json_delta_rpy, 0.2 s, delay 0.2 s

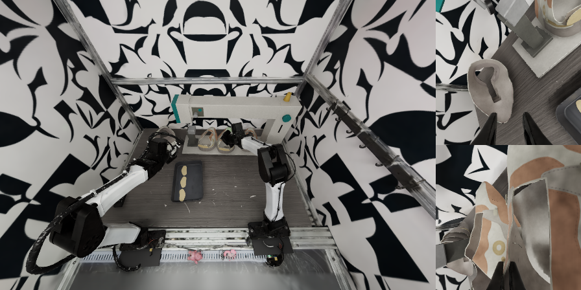R 536 -121 107, 61 47 -64, -33 -58 -74, 5. L 411 194 187, 83 -2 -56, -46 -59 -66, 28. Camera -71 -41 802, 62 -5 -78, -7 -100 1

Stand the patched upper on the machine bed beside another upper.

{"right": {"position": {"x": 0.3, "y": 0.4, "z": 0.5}, "rotation": {"roll": 0.3, "pitch": -0.1, "yaw": 0.2}, "grip": 0.00}, "left": {"position": {"x": 20.4, "y": 19.4, "z": 2.7}, "rotation": {"roll": -1.1, "pitch": 3.7, "yaw": 4.6}, "grip": 0.29}}
